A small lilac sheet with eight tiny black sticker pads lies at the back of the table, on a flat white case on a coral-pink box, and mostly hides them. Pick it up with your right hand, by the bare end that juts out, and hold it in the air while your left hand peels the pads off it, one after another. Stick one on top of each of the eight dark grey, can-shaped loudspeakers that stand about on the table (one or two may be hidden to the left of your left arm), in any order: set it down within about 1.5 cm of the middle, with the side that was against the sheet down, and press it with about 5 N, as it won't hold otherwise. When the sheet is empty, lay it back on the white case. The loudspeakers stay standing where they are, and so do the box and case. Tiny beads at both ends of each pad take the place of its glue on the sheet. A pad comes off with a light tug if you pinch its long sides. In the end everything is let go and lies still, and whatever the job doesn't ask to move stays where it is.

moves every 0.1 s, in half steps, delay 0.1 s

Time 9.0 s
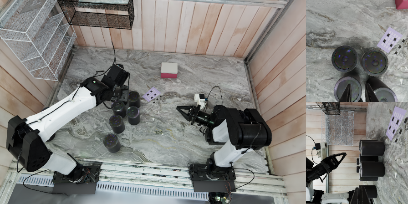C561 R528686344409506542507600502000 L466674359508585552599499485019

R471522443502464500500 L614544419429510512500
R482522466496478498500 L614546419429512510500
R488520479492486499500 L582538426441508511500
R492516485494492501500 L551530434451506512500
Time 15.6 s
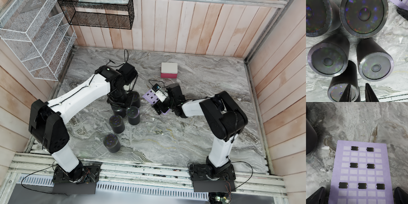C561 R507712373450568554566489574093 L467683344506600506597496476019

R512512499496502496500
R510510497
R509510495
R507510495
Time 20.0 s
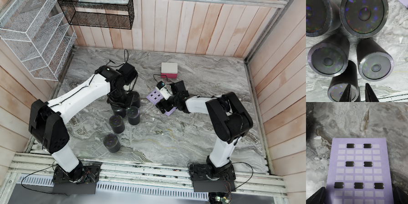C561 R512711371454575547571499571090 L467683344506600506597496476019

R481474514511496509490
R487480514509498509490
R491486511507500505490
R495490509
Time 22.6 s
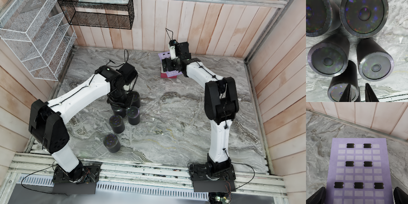C561 R525689419477569568595502530090 L467683344506600506597496476019

R528582495487508493490
R526576495489506493490
R525570493489506493490
R526562495489506493490
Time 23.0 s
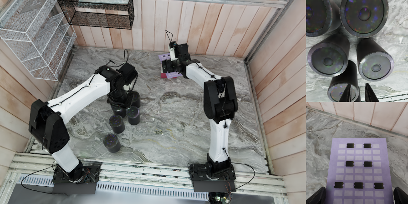C561 R525692419477570568596503529090 L467683344506600506597496476019

R526558495489506493490
R526558495489506493490
R526560495489506493490
R523554493489506493490
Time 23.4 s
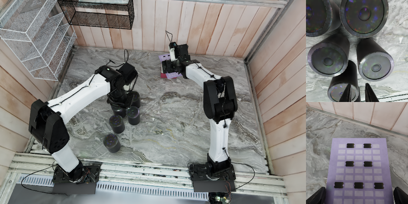C561 R526695419479571567596502528090 L467683344506600506597496476019

R517538494491504495490
R508512497
hold
hold
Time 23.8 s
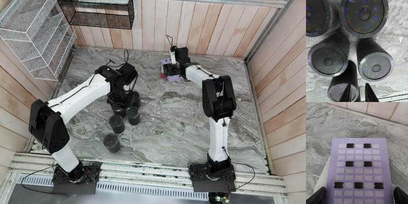C561 R528700419481574565596501526090 L467683344506600506597496476019

hold
hold
R500498498500500500514
hold
hold
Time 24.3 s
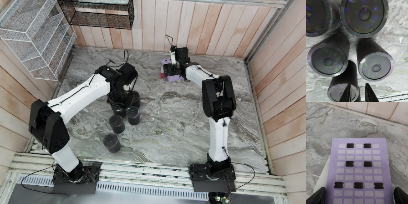C561 R528700419481574565596501526092 L467683344506600506597496476019

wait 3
R502500500497500510500
R502504500494500519500
R502508500493498527500
R500510498491498531500
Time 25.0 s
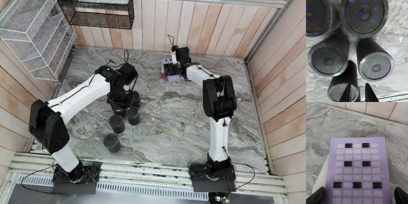C561 R530700419479574564597506525092 L467683344506600506597496476019

R494512499492496533500
R488508501494496533500
R484504502497496525500
R482504502500496518500
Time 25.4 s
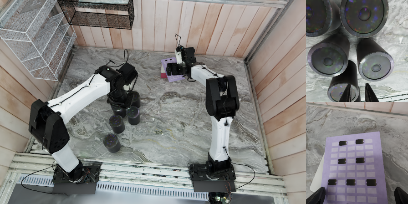C561 R531701418470573561595519523092 L467683344506600506597496476019

R482506502501496512500
R484506504501496508500
R487502506503496506500
R489502507503496506500
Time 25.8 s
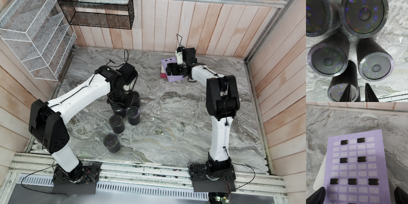C561 R530701418468573561595522523092 L467683344506600506597496476019

R491502507
R493504505
R496502502
hold
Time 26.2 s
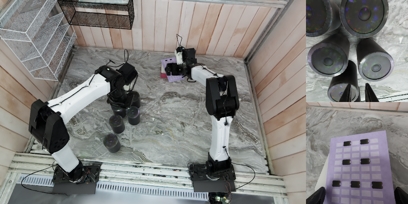C561 R529702418465572560594524525092 L467683344506600506597496476019

R500496502
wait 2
R502494502498500504500
R504488502497500510500
R508476503497500508500
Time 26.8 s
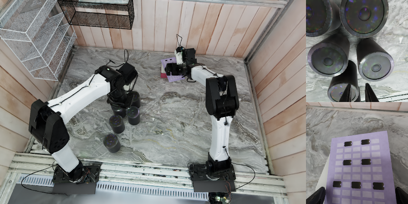C561 R529702418464571560593526525092 L467683344506600506597496476019

R513466505
R510444503501500494500
R508428499504500485500
R506438495502500486500
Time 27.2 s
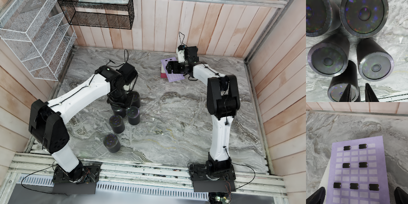C561 R530699420464571560593527524092 L467683344506600506597496476019

R507448493503500488500
R507454493505500491500
R505456493505500493500
R502454496507498493500
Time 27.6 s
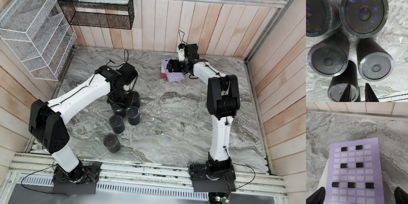C561 R532698420467573560594524523092 L467683344506600506597496476019

R502452496507498495500
R500456498507498495500
R498468500506498497500
R496486500
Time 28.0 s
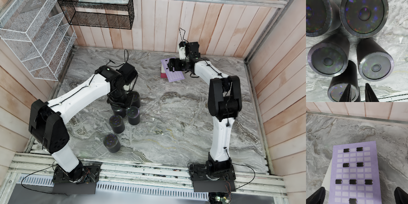C561 R532692420468572562595522524092 L467683344506600506597496476019

R496504498
R496510496
R498508498
R500508500
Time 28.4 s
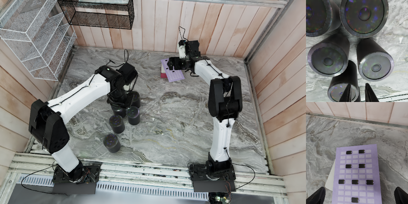C561 R532691419468572562595521525092 L467683344506600506597496476019

R500506500
R500506500
R500506500
R500506500
R500506500
R500506500
R501496488498500500462
R501484474498500500462
R505468441501518528479
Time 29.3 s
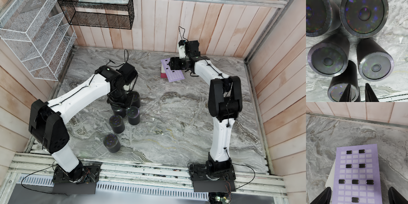C561 R532691419468572562595521525066 L467683344506600506597496476019

R508452409502534556500
R510442394507550584500
R508428411515560601500
R509442420521566612500
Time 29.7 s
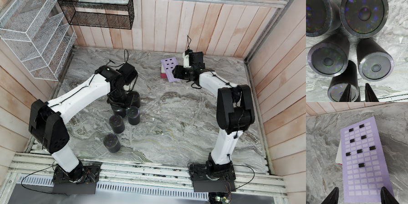C561 R533689399462565566589546505055 L467683344506600506597496476019

R514456424521568616500
R515484436522570618500
R516498450526572620500
R508510497529570613500
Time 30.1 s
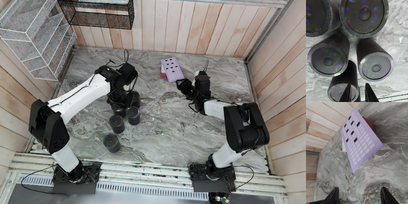C561 R536695382462545581553582479055 L467683344506600506597496476019

R502522534530566605500
R503502558529550579500
R506472556528534553500
R510434549530522533500
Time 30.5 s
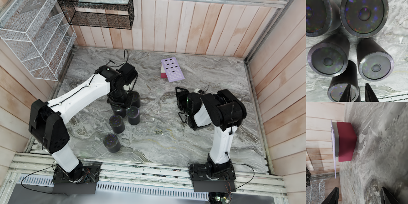C561 R534706386470530591514595473055 L467683344506600506597496476019

R508446531522512520500
R509476511513508511500
R508494503507506505500
R508498501504506504500
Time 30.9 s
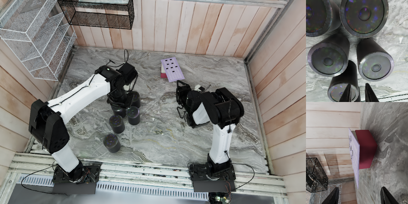C561 R534699390472520594506598481055 L467683344506600506597496476019

R508502501
R506502499
R504502500
hold
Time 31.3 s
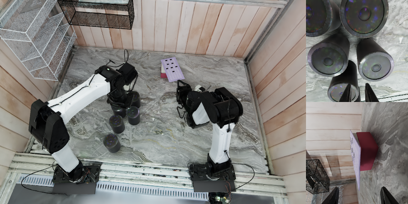C561 R535699390474518595505598482055 L467683344506600506597496476019

hold
R502504498
R500504498
R500506498
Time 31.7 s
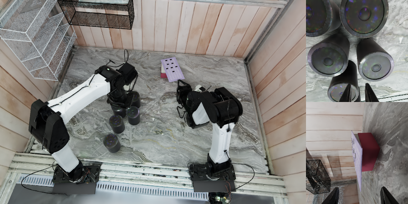C561 R535699390474518595505598483055 L467683344506600506597496476019

R500504498
R500504498
R500504498
R497516506500498500500
R494528517502498500500
R491524531506498501500
R487500546512498503500
R484472556519498506500
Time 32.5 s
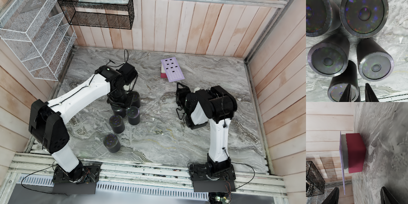C561 R535706391474521594506598480055 L467683344506600506597496476019

R482470558519498506500
R484474554519498504494
R484476550517498504494
R487474542515498504492
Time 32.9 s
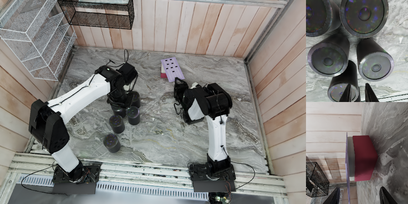C561 R532704400474513596503599487049 L467683344506600506597496476019

R490470537515498504495
R495472525510498503500
R496478517508498501500
R495484511506498501500
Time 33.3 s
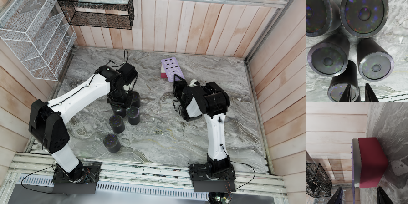C561 R531703404474509596502600491045 L467683344506600506597496476019

R495484511506498501500
R497484510506498501500
R497484510506498501500
R497486508
R496492504
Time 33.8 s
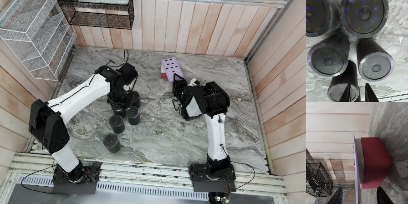C561 R531701405473507596502600493045 L467683344506600506597496476019

hold
hold
hold
hold
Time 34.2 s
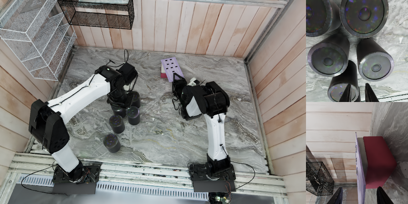C561 R530701405472507596502600493045 L467683344506600506597496476019

R500498500500500500460
R500498500500500500460
R500500500500500500477
hold
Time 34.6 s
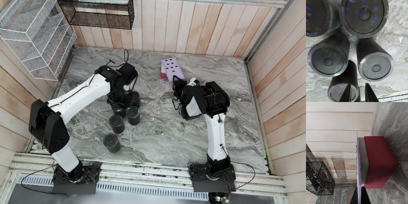C561 R530700405472506596501600494001 L467683344506600506597496476019

R502504500
R502506500
R500484498
R500462498
R500440498
R502420498
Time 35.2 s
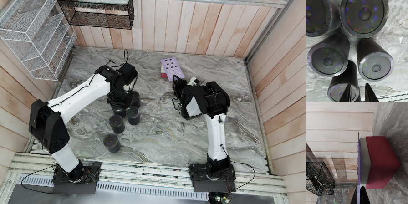C561 R530698405472507596502600494001 L467683344506600506597496476019

R502436496
R503468494
R503500492494500497500
R503508492494500497500
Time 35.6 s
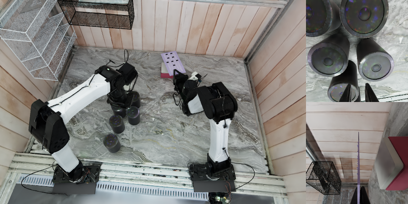C561 R530689406472505596501600495001 L467683344506600506597496476019

R503500492
R503496492
R501492494
R502486498
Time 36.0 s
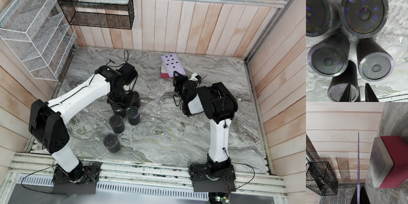C561 R530692405472508596502600492001 L467683344506600506597496476019

R500484500
R500490500
hold
hold
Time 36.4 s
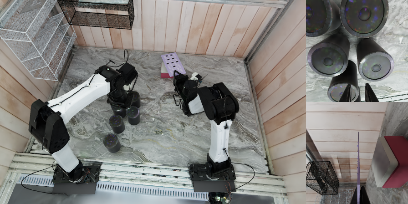C561 R530689405472507596502600494001 L467683344506600506597496476019

hold
R500494478500492500500 L502492500
R499486458500482500500 L506486501
R500476413504462498500 L522476501
R501464385508446497500 L536470502
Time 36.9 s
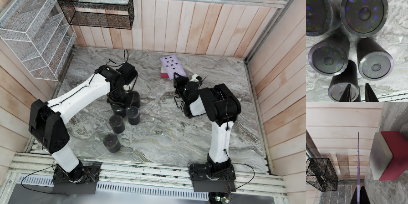C561 R530690398465509593503600491001 L467681345506600507597495477019

R498464361510436499500 L548476501
R485464353512428499500 L554482494
R474470346514422498500 L553490492
R470480342514418498500 L551494492
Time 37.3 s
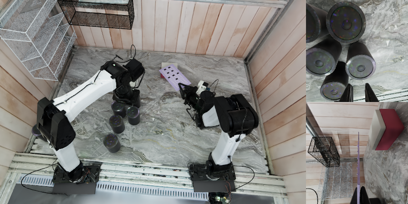C561 R534686376441509580505600493001 L476678346507599507597495475019

R466490339512416499500 L552500494
R463498333512416499500 L552502496
R453508332510416497500 L552510498
R449520333510416497500 L550514498
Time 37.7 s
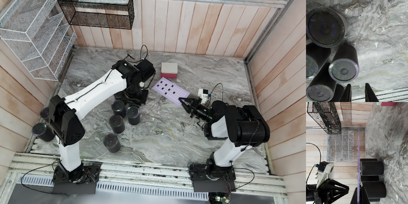C561 R530685352416506554507600499000 L485678346507600506597494475019

R451524369508432497500 L548522497
R461532404502448498500 L546526497
R474526445498468500500 L536524500
R484522470494480501500 L528518503
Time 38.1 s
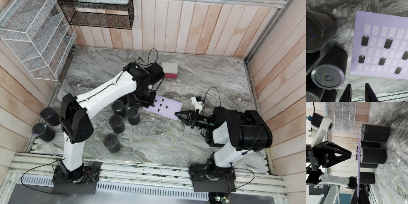C561 R525686337404504529507599509001 L492682344505600504597496476019

R492520481492488501500 L519508506
R495514489494492501500 L513500507
R495514491492494501500 L511498507
R495514493492496499500 L511498505
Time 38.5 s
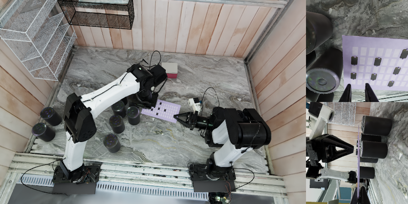C561 R524687335403504526507599508001 L493683345505600505597496477019

R495512494492496499500 L510500503
R498508496494498501500 L506502501
R500504498
hold
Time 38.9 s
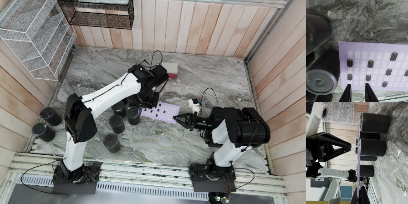C561 R524688334403505524507600506001 L494683345506600506597496477019

hold
hold
hold
hold
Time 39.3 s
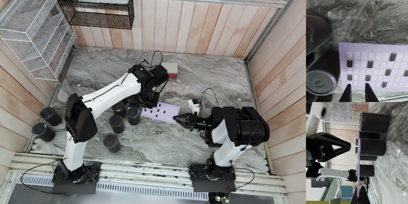C561 R524688334403505524506600505001 L494683345506600506597496477019

hold
hold
hold
hold
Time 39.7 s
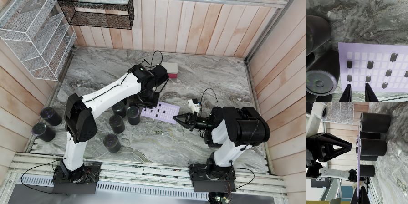C561 R524688334403505524506600506001 L494683345506600506597496477019

R502498498 L497488506500504498500
R501494494500500496500 L495478511502508496500
R504484485501500494500 L493472513502510496500
R506476479505500491500 L491474509500512496500
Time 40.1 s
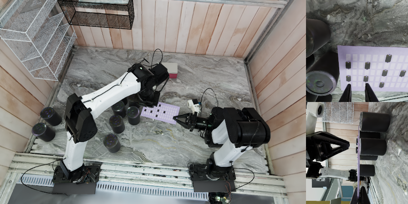C561 R524686334403505524507600507001 L495681347508599509597494475019

R506488481501500492500 L488482503498510498500
R504506483491500493500 L490490497496508498500
R505516491485500496500 L491496493496506500500
R506512499490502497500 L493498493
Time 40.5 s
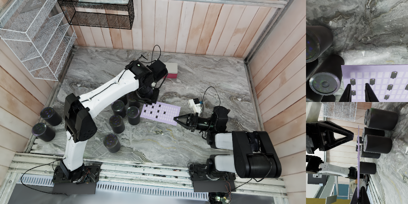C561 R524683330403507523509599510001 L494679348509599509596494472019

R506506503 L495496493
R505500506 L495496493
R505496507 L495496494
R505496507 L496496496
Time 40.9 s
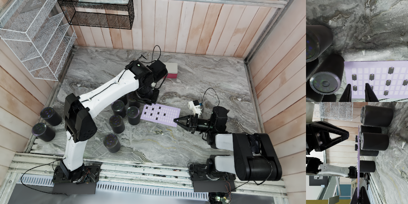C561 R524685330403509523510599506001 L494679348509599508595494471019

R503494508 L498496498
R503494506 L500496498
R500494504 L500496498
R500496504 L500496498
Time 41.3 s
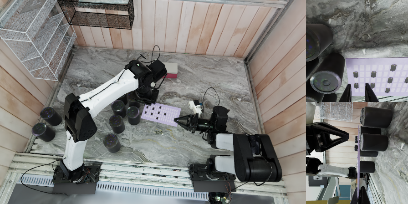C561 R524684330403509524511599507001 L494679347509599507595494471019

hold
hold
hold
hold
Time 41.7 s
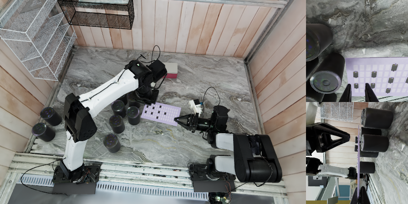C561 R524684331403509524511599507001 L494679347509599507595494471019

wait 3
L496508500500498498500
L492522501500496496500
L496530502
L505530507
L512526515504498496500
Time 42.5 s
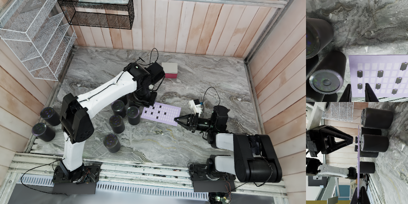C561 R524684331403509524511599507001 L492683346508600506596494471019

L514524513504500496500
L509518511
L507512509
L507508507
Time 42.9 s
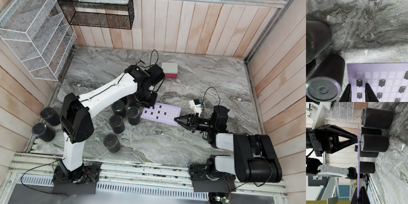C561 R524684331403509524511599507001 L493685347509599507595493471019

L505506506
L505508506
L502508504
L502506504
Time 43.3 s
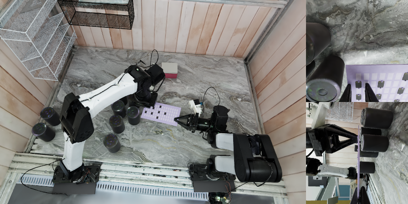C561 R524684331403509524511599507001 L493685347510599507595492471019

L502506502
L500504502
L500504502
L500504502
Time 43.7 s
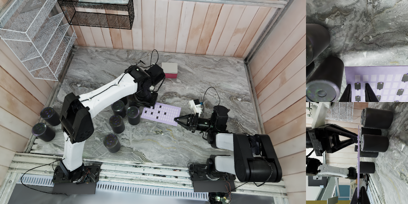C561 R524684331403509524511599507001 L493685348511599508595492471019

L500504500
L500504500
L500504500
L500504500
L500504500
L500504500
L500504500
L500506500
L500508500
L500508500
L500508500
L500508500
L500508500
L500506500
L500506500
L500506500
L500504498
L498504498
L498504498
L498504498
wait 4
L498502498500500500481
L500502498500500500481
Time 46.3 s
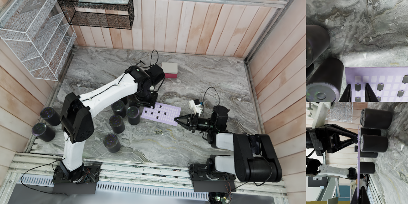C561 R524684331403509524511599506001 L494686348511599508595492471005

L498500498500500502494
L498498498500498502495
L498498498500500502495
L498498498500500502495
L496478496
L491458495
L467446492497506506495
